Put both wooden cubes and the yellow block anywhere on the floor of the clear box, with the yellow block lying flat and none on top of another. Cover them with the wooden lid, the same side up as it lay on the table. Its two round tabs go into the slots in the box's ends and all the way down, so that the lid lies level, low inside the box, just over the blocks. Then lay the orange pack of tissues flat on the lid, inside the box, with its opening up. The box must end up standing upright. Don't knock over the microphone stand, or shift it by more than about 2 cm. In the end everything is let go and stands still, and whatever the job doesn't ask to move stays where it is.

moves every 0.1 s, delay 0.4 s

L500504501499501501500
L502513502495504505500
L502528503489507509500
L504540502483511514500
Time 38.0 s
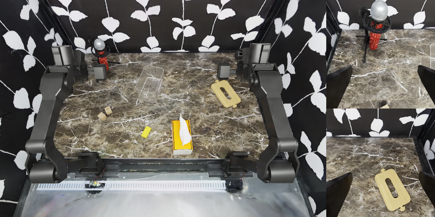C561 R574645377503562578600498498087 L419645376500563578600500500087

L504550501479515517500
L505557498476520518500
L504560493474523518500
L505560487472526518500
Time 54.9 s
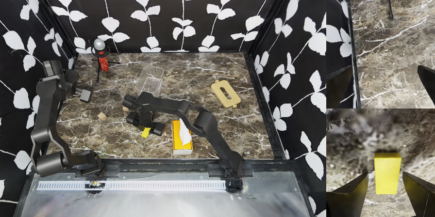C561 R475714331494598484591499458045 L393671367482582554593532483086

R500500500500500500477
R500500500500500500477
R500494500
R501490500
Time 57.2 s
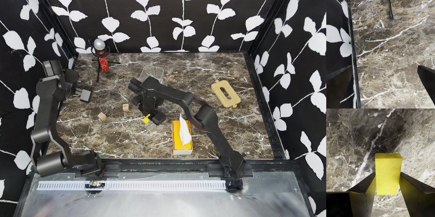C561 R477708348489599487570499429025 L393671367482582554593532483086

R500505500
R500505500
R500505500
R500506500
R500506500
R500506500
R500505501
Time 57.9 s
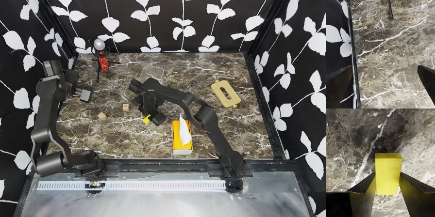C561 R477710348489599487570499429025 L393671367482582554593532483086

R500505500
R500505500
R500503501
hold
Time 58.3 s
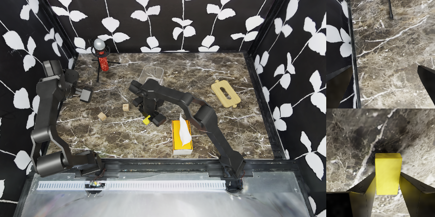C561 R477712348489599487570499429025 L393671367482582554593532483086

hold
hold
hold
L488497486500490496500
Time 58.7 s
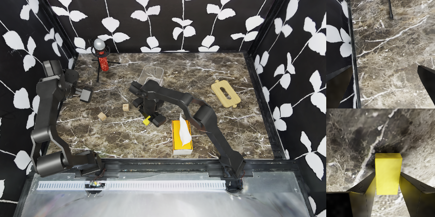C561 R477713348489599487570499429025 L393671367482582554593532483086

L465491454499469489500
L454486426499452484500
L468488433500459486500
L487494468501480493500
L498498493500496499500
hold
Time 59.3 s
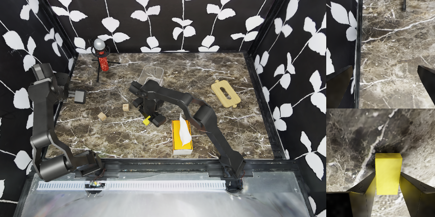C561 R477713348489599487570499429025 L385669355476584548597523509086

hold
hold
hold
R500500500500500501522
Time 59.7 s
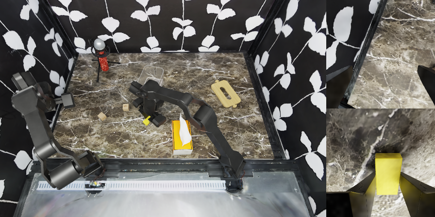C561 R477713348489599487570499429025 L380667343471587541593514535086

R501500500500500500522
R501500500500500500520
hold
R501490501
R503482502
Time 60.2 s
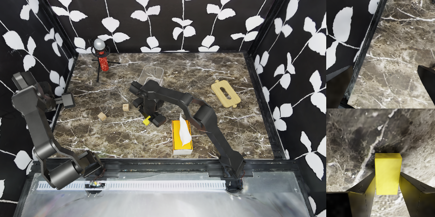C561 R477713348488598487570499429035 L380667343471587541593515535086

R502478502501498501500
R502481500502497501500
R499480496505493502500
R498476492507489503500
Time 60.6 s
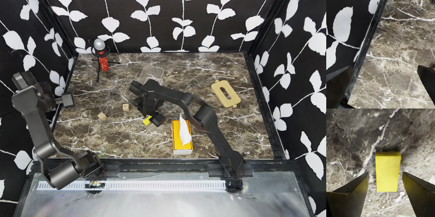C561 R477711348488598487570499429044 L380667343471587541593515535086

R498485494505492503500
R500495498502497501500
hold
hold
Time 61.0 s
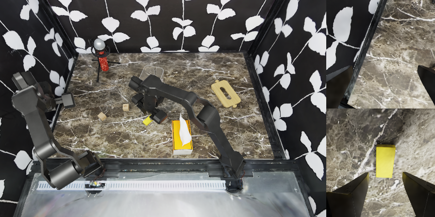C561 R477701347486599491576505436044 L380667343471587541593515535086

R499501501501499500500
R493502502503495502500
R487505505507490503500
R481508507510485504500
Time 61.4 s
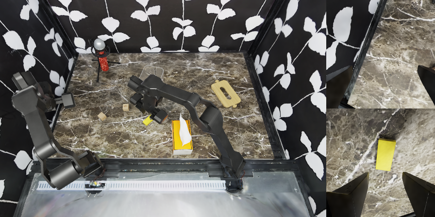C561 R477700346486599493578507438044 L380667343471587541593515535086

R475510509514481505500
R470511510516478505500
R466511510519476506500
R463509509521474506500
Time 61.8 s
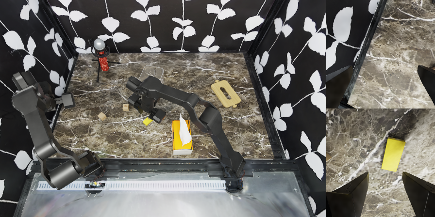C561 R474701348483598497583513446044 L380667343471587541593515535086

R460508508524473505500
R458505505525473505500
R458504503526474504500
R459501501527475503500
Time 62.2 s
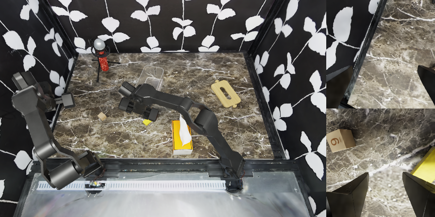C561 R461706351473596513594529480044 L380667343471587541593515535086

R461499499527477502500
R464498497527479502500
R467496494526481501500
R472495493524484501500
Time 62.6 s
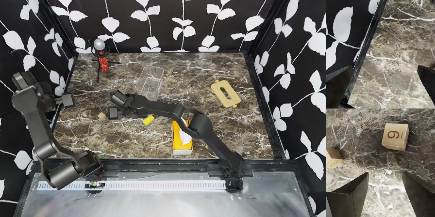C561 R443708353457584534589533532044 L380667343471587541593515535086

R476494492521486500500
R480495492518489500500
R485496494515492500500
R489496496511495500500
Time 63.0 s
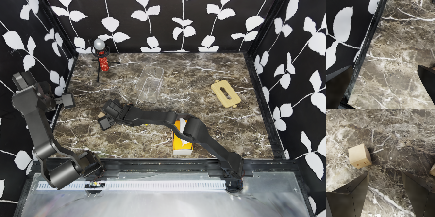C561 R430707352445570546576520562044 L380667343471587541593515535086

R494498498507497500500
R498499499503499500500
hold
hold
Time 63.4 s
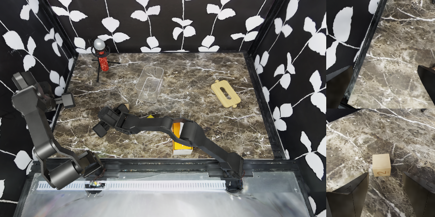C561 R423705349437558552565504576044 L380667343471587541593515535086

hold
hold
R498503503
R495504504
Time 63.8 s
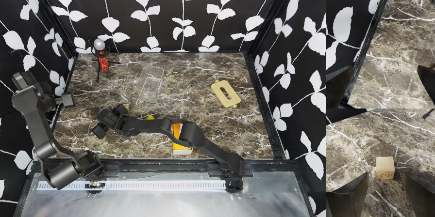C561 R421705349436555553564500577044 L380667343471587541593515535086

R494504504500499500500
R495504504
R495502503
R496504503
R496502503
R496502502500499500500
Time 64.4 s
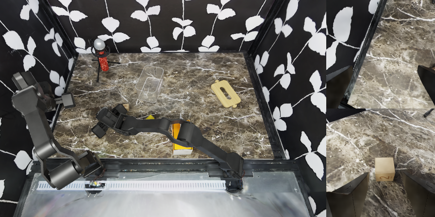C561 R420707351436556553564501577044 L380667343471587541593515535086

R497502502
R497502502
R496503501
R496502502501499500500
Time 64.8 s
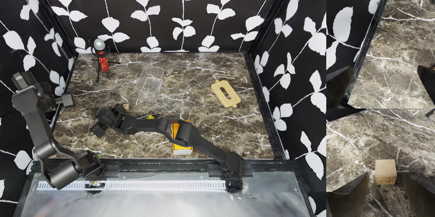C561 R418708352436556553564501577044 L380667343471587541593515535086

R497502503
R497502502
R497502502
R496501502
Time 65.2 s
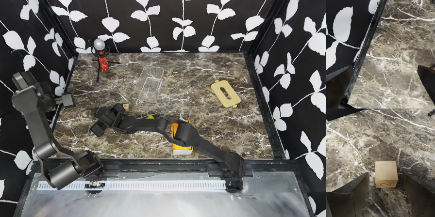C561 R417709353435556552563501578044 L380667343471587541593515535086

R497502502
R498501500
hold
hold
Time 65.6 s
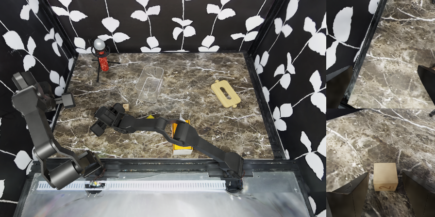C561 R416710354435555552563500578044 L380667343471587541593515535086

hold
hold
R500500500500499500460
R500501500500499500460
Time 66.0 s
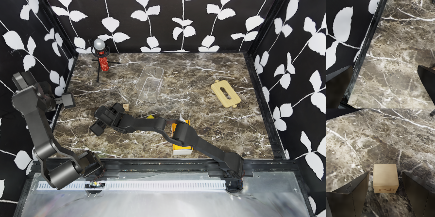C561 R416711354435556552563500578044 L380667343471587541593515535086

R500500500500500500471
R500500500500500500476
R500500500500500500476
R500500501500500500476
R500492500
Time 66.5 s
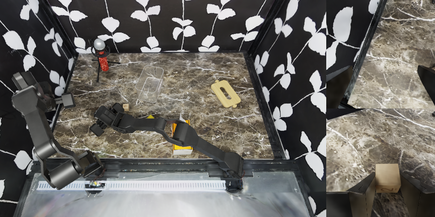C561 R415711354435556551562500579025 L380667343471587541593515535086

R501484500
R501484500
R500486499
R500491499
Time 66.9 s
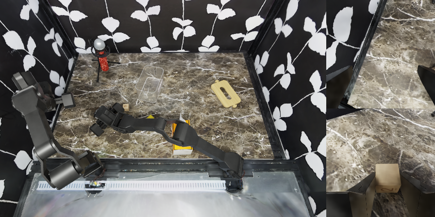C561 R416710354435556551562500578025 L380667343471587541593515535086

R502495499
R507492497
R512490494
R508492496
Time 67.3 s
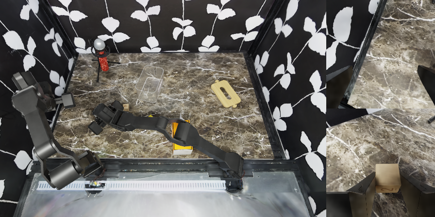C561 R416705354435556551562500578025 L380667343471587541593515535086

R502497498
hold
hold
hold
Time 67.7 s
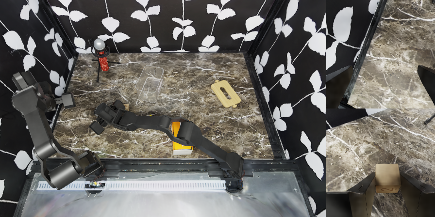C561 R419701353435556551562500578025 L380667343471587541593515535086

hold
R502500500
R508501500500501500490
R517503500500502500490
R524503498500503500490
R531504497500504500490
R537505496499504500490
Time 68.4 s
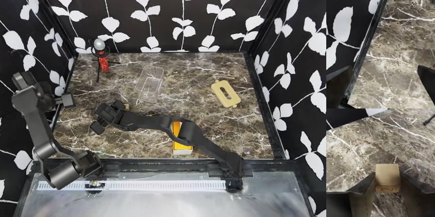C561 R420702352435556551562500579025 L380667343471587541593515535086

R540506495499504500490
R542506495500504500490
R540505493500504500490
R536505494500504500490
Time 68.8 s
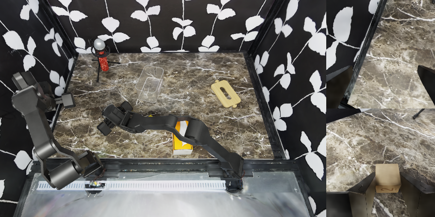C561 R432703351437556554566500575025 L380667343471587541593515535086

R529504495
R518503496
R507501499
hold
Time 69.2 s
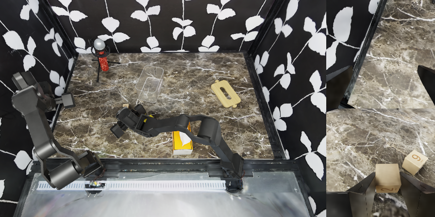C561 R446705349440556557570500572025 L380667343471587541593515535086

hold
hold
hold
hold
